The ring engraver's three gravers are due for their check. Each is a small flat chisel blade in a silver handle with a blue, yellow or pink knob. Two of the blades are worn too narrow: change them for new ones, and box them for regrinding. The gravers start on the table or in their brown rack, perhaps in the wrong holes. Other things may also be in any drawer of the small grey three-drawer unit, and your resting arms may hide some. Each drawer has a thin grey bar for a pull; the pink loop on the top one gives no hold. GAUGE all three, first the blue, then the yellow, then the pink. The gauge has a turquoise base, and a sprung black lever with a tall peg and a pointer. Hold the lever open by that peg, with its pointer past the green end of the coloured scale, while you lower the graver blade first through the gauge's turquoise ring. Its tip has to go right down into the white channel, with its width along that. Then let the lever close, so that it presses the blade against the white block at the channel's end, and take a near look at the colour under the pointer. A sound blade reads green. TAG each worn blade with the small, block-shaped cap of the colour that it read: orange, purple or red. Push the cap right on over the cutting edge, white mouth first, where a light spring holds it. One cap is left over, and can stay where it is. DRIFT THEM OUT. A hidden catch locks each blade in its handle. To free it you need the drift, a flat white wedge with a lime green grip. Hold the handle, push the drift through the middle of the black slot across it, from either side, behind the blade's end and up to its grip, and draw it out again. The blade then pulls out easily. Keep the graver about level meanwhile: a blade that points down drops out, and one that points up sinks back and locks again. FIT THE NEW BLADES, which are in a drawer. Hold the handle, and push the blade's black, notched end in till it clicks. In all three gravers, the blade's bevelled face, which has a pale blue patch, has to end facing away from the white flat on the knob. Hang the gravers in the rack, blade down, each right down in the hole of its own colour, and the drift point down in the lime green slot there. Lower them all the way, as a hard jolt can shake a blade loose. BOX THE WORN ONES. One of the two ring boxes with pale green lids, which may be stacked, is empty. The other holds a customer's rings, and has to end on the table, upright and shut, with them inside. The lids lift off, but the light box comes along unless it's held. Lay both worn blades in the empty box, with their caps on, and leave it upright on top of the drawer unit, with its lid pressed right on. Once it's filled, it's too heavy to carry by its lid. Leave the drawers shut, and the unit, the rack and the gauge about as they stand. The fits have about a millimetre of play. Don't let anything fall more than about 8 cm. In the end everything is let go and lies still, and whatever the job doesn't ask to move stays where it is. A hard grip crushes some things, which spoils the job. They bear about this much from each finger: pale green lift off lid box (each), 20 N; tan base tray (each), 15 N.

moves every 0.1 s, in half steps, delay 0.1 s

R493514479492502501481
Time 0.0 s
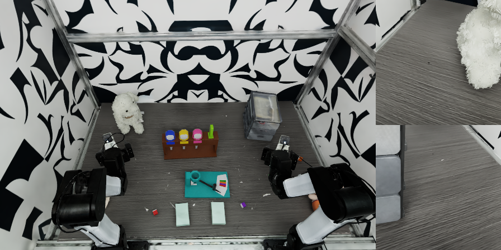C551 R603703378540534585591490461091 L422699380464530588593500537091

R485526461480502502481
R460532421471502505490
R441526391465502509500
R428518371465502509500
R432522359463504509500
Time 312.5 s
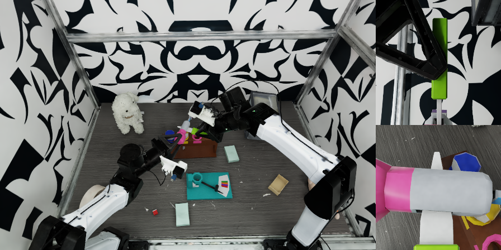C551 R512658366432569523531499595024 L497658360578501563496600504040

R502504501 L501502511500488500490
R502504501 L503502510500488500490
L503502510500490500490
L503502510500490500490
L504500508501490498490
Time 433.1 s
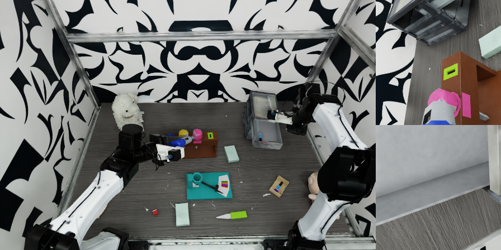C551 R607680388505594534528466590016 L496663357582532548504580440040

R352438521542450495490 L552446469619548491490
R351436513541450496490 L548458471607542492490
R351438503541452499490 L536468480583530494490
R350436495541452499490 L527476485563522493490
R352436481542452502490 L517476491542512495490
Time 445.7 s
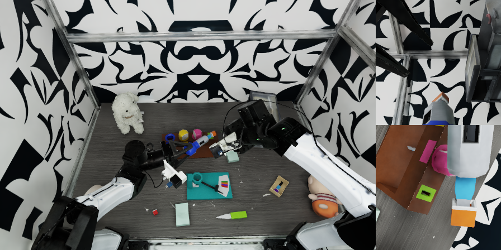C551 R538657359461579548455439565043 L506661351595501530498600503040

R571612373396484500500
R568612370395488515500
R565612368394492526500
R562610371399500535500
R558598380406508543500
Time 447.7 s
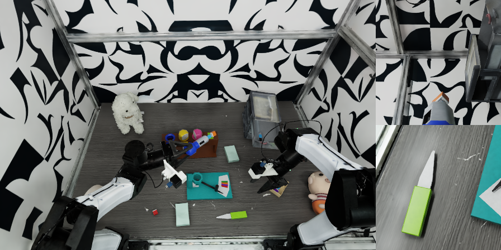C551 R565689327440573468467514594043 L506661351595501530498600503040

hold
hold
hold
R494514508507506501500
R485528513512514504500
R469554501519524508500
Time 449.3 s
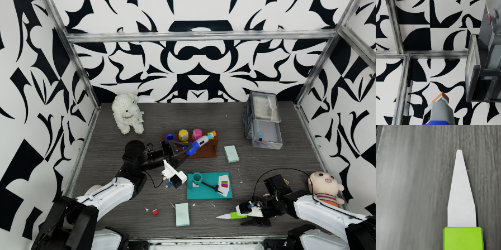C551 R554719308429570493490500600043 L506661351595501530498600503040

R489492527512504504500
R490492523512502504500
R491492521512502504500
R488498521509502502500
R487504520504500501500
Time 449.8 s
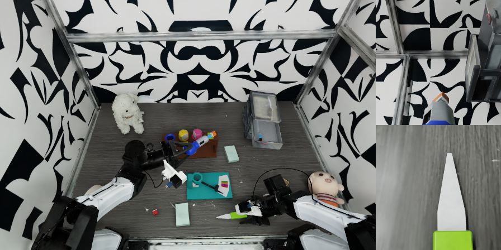C551 R553719309428570495491498600043 L506661351595501530498600503040

R486510517501500498500
R488510519501500498500
R488508519501500498500
R487508520501500498500
R487502523
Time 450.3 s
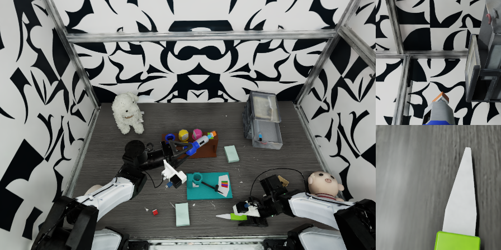C551 R552722308429570489490505599043 L506661351595501530498600503040

R490496525508500499500
R494496524510502497500
R496496522510502497500
R496496522508502496500
R496496522508502496500
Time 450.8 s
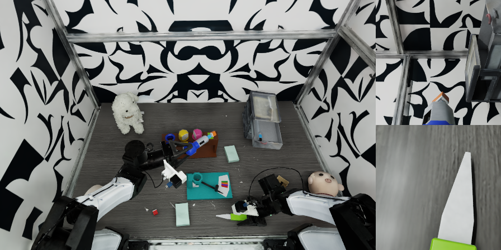C551 R551722309429570488489505599043 L506661351595501530498600503040

R497496520507502498500
R498496516506502499500
R498498509
R498498506
R496498505
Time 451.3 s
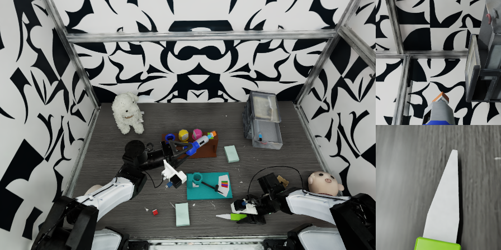C551 R551722311431571491490503599043 L506661351595501530498600503040

R498498503
hold
R498498499502500501491
R498498499500500500491
R498500499500500500494
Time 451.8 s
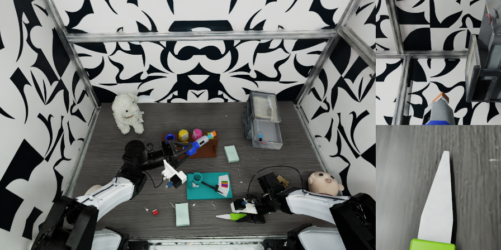C551 R551722311430571491490503599039 L506661351595501530498600503040

hold
hold
hold
R501500498500500500493
R501500498500500500493
R501500498500500500491
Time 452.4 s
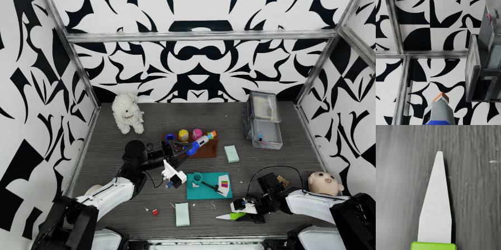C551 R551722311430571491490503599030 L506661351595501530498600503040

R501500498500500500495
R501500498500500500474
R501500498500500500476
R501500498500500500477
R501502498500500500477
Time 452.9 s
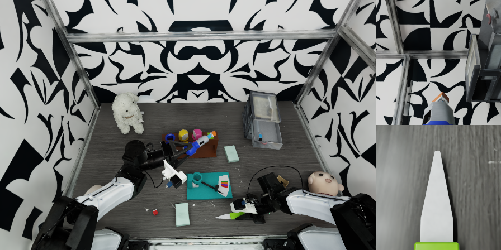C551 R551722311430571492490502600023 L506661351595501530498600503040

R501502498500500500477
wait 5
R505498494496498499490 L498498506486494495490
R507496488494498498490 L499496512474488488490
R514480485492498497490 L499492514454480474490
R519466485491500495490 L501488516437474464490
R524442498491506493490 L499488514427470454490
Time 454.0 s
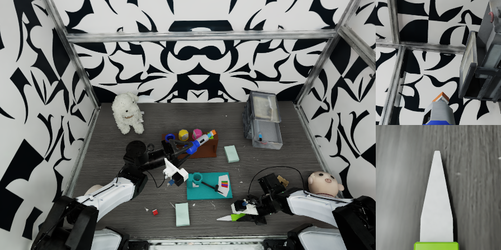C551 R552721309431572490490504599023 L507660352594500535504599490040

R525428510489512489490 L496492512422470447490
R515406532490528480490 L493490509420470440490
R508394545489544471490 L490486510422470434490
R496378560494560472490 L488480509424470428490
R488370567496570476490 L487478510428472424490
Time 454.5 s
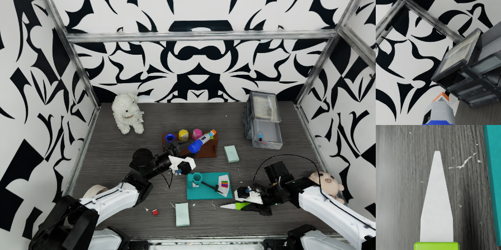C551 R553704317436577500504503600023 L510660353586495550535579449040

R486366573498580486490 L484476511429474419490
R486364580502586494490 L483478512431474416490
R485360582505588509490 L485484513432478412490
R482354582508588519490 L485492513432480409490
R478366577508576526490 L483492512434482406490
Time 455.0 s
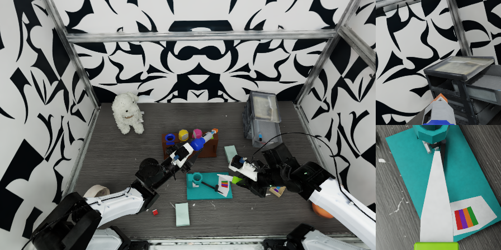C551 R547677329445578529544498590023 L512658354574485566567528431040

R474376573508564529490 L480488510436482402490
R474412563507544521490 L481484508439484399490
R471438554505526514490 L481486508442486399490
R474458543505516509490 L484488508450488405490
R479464534507510508490 L487484507458490414490
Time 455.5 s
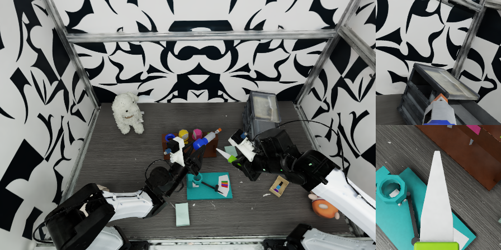C551 R542662339449573545567502574023 L514659355558480579570463439040

R483466525509506507490 L491478505472492432490
R486462522511504509490 L492472504483494447490
R487464520512504507490 L492476501493496464490
R487464520512504507490 L493482499498498476490
R487464520512504507490 L494486498501500486490
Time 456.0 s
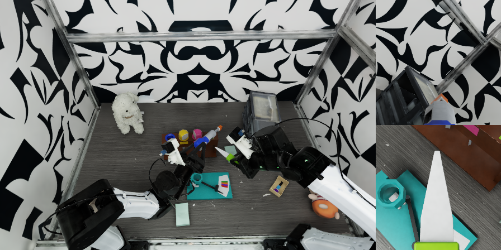C551 R541662340450574544569503573023 L514658356548478585556433451040

R487464520511504509490 L495486496501500488490
R489468517509502507490 L497486498502500491490
R493480512506502505490 L497486498503502492490
R497490508 L497488498505502494490
L498488496504502495490
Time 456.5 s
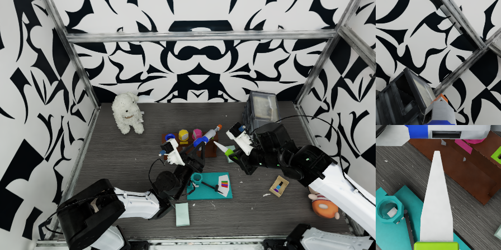C551 R539657342448570548570502572023 L514658356547477586554431452040

L501492496
hold
hold
hold
hold
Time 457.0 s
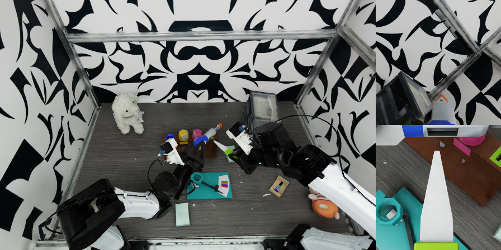C551 R539657343448570549570502572023 L514656355547475585552430451040

hold
hold
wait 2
R499502502
R498502506
R497502510
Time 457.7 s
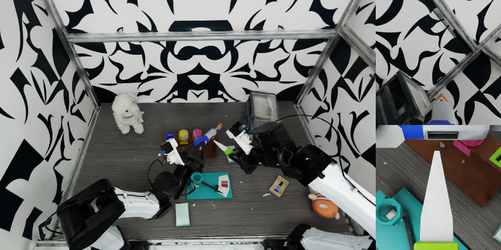C551 R539657343448570549570502572023 L514656355547475585552430450040

R495500514498502499490
R497500510
R498498506
hold
hold
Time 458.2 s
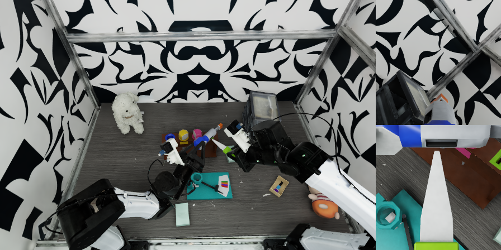C551 R538657344449571548570502572023 L514656355547475584552430450040

hold
R503502502
L502502497
L504502495
L505502494500502500490
L505502494
L505502494
L506502492500502500490
L505502494
R502502501 L505502494
